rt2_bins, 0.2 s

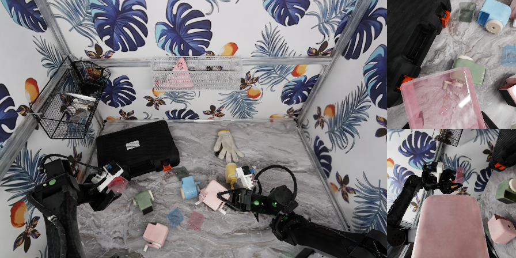R 194 -36 226, 18 98 8, 35 1 -94, 54. L 236 327 204, 47 -40 -79, -72 -69 -8, 54. Camera -96 56 872, 67 -1 -74, -2 -100 0

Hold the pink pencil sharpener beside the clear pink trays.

0 128 128 128 128 128 128 220 128 134 112 127 140 137 116
